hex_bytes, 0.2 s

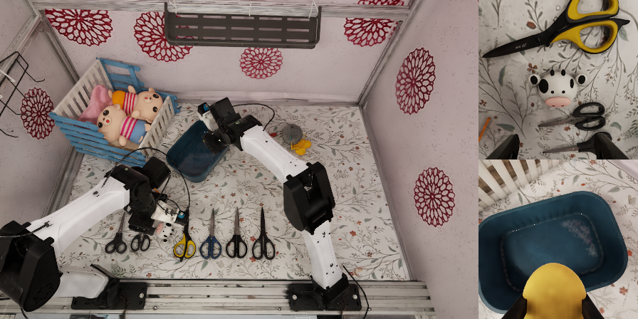R -69 774 560, -40 81 42, 76 4 65, 43. L -232 825 305, 2 100 -1, -24 -1 -97, 67. Camera 918, 2 85 53, 100 -2 0

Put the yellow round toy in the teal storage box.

89771A8A08BF80E6D7933800800800800800800465
